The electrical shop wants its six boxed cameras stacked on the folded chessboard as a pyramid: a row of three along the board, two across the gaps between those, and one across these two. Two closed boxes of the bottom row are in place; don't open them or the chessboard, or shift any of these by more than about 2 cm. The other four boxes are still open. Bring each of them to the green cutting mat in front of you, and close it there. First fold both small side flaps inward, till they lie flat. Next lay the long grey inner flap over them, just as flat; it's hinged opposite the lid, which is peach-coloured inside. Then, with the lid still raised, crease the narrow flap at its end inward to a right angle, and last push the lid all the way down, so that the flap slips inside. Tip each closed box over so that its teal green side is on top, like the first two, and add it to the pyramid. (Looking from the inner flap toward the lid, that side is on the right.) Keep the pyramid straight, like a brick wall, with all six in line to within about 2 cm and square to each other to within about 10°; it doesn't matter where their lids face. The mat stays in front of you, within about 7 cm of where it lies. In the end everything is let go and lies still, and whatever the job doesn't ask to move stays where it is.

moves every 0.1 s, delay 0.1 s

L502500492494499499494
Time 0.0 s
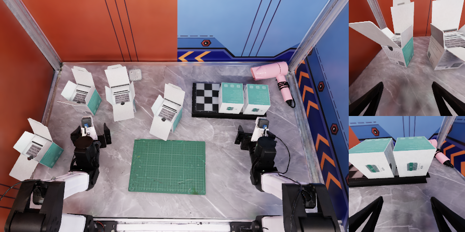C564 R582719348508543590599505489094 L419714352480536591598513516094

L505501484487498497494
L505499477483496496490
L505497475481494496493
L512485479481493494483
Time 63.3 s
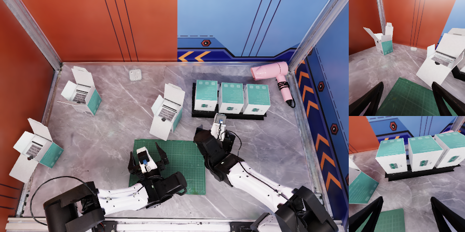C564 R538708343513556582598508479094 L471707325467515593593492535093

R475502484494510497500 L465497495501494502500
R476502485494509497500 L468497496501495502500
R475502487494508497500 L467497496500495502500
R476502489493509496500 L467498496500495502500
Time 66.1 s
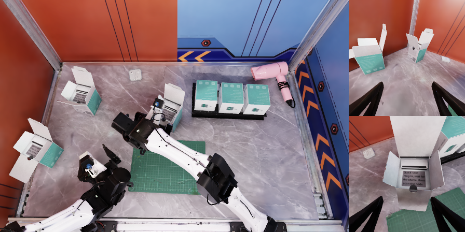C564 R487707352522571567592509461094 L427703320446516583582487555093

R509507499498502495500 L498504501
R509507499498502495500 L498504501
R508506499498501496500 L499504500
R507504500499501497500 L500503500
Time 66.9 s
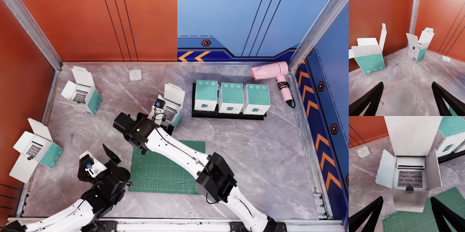C564 R490708352525572565591505459094 L427704320446516583582489556093

hold
hold
hold
hold
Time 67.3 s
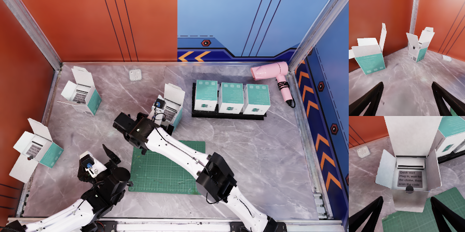C564 R490708352525572565591505459094 L427704320446517583582490556093

hold
hold
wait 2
R503510503499501498500 L487500499500497499500
R507522507497502496500 L473501498500493498500
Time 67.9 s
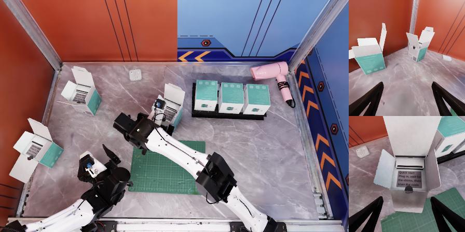C564 R490708352526572565591504459094 L426705320446517582582490556093

R507521507497502496500 L462502497500491497500
R506518506498502497500 L461503497499491496500
R502508504 L464504498499492496500
R499500502 L466505500499492496500
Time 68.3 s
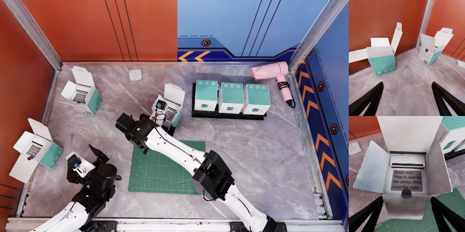C564 R492714353529572563591500458094 L412705319434520573572487568093

L466507500499492497500
L465506500500492497500
R500503504 L466506501500492496500
R502506507500501500500 L466506503500492496500
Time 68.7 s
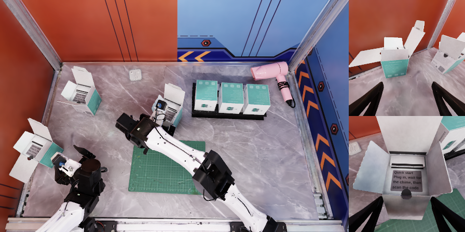C564 R492714353530572563591500458094 L398708318425524561560487579093

R501509511 L469510508496492497500
R499512514501501501500 L471512514492492498500
R499513519502501502500 L484504516496496499500
R500513521503500504500 L494495514
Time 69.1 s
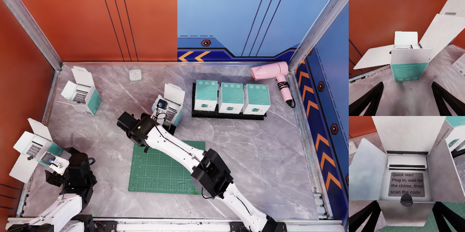C564 R493717356531572562590500456094 L387714319419532548550496587093

R505515522502500503500 L500491509505502500500
R510518520500500501500 L500492506504501501500
R508513513 L500492505504501501500
R504509507499499499500 L500493505503501501500
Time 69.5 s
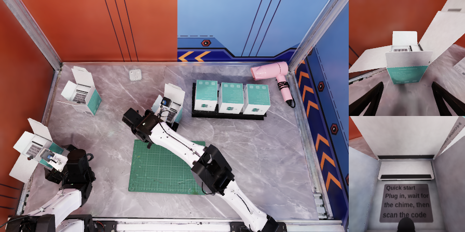C564 R496721361532571562588502453094 L387713320419532550551495586093

R500507502 L500494504
R498505501 L500496503
R498505501499498500481 L500497502
R498505501499498500481 L500498501
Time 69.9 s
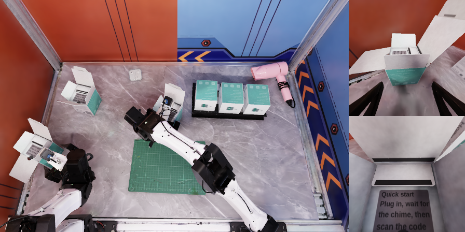C564 R497722362531571563588502453086 L388712321419530551551494586093

R499505500498498499489
R500505499498498499494
R501504498498498498494
R502503497497499498494
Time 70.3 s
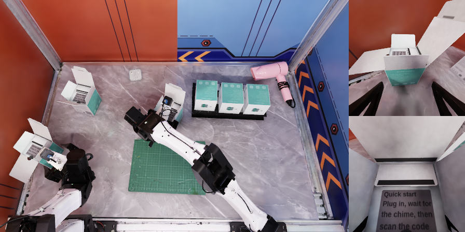C564 R497722362532571563589501454081 L388712321419530551551493586093

R502497493497499498505
R502492490497499498500
R501488488497499498500
R502487489497499498500
R502484489497499498500
R501481489498499499500
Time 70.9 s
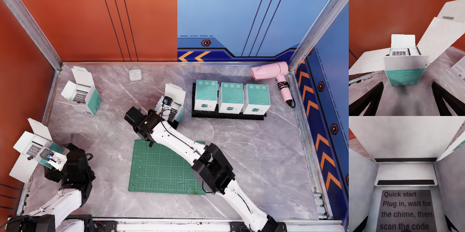C564 R497722361532571562589500454081 L388712321419530551551493586093

R499479490
R497477491500498501500
R496474491
R494472493501498503500
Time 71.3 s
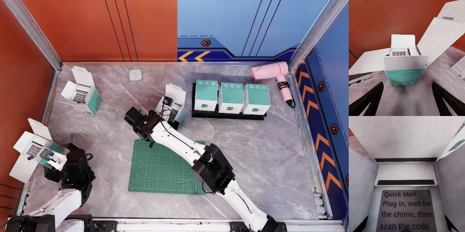C564 R498721360534572561589498454081 L388712321419530551551493586093

R494472493501498503500
R494473493501498503500
R494473494502498504500
R494473494502498504500
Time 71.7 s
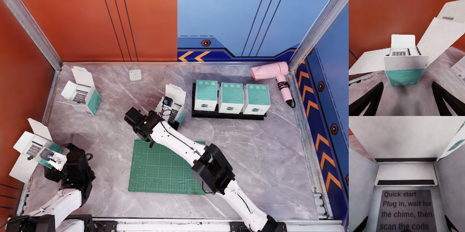C564 R498721360534572561589497454081 L388712321419530551551493586093

R494473494502498504500
R494473494502498504500
R494474495502499504500
R496477499503499503500
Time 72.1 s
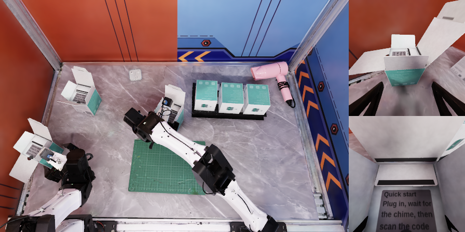C564 R497719358533573560589497455081 L388712321419530551551493586093

R498484502503500503500
R499491504503501502500
R499497504
R500500504
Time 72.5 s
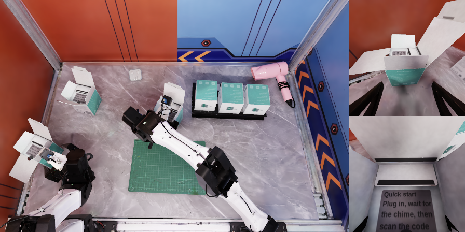C564 R497714357531573561590499456081 L388712321419530551551493586093

R500500504
R500501503
R500501503
R500501503
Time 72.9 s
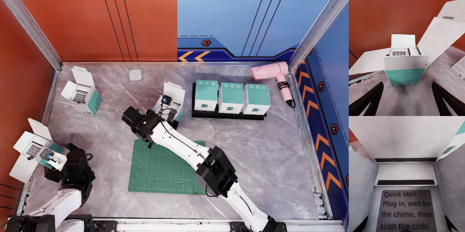C564 R496714358530573562590500456081 L388712321419530551551493586093

R500502502
R500503502
R500504501
R501504501
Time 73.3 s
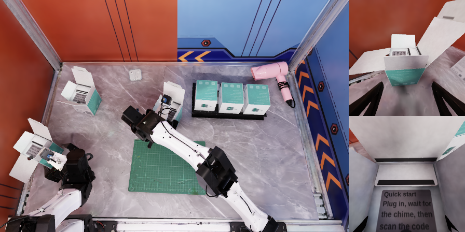C564 R496713358530573562590501456081 L388712321419530551551493586093

R501504501
R501504501
R501504500
R501504500
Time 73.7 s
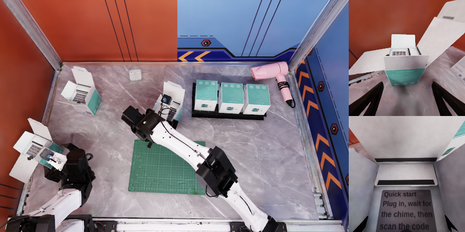C564 R496713358530572563590501455081 L388712321419530551551493586093

R500505500
R500505500
R495504502500493500500
R490503504501486500500
R488498506502481501500
R484481508504478504500
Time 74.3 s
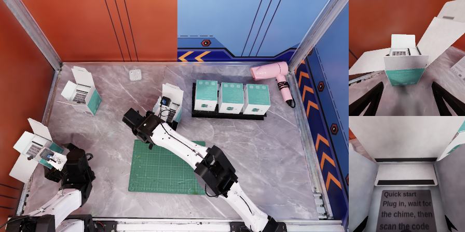C564 R497721358530572563592495462081 L388712321419530551551493586093

R487463508506476507500
R494463505505474506500
R498465500503472504500
R496468498503470504500
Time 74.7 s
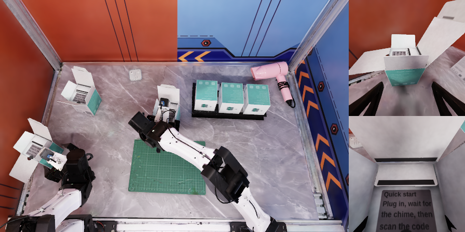C564 R498717358517570569598495482081 L388712321419530551551493586093

R490469496503469505500
R487471493503468505500
R485471492504467506500
R485471492504467506500
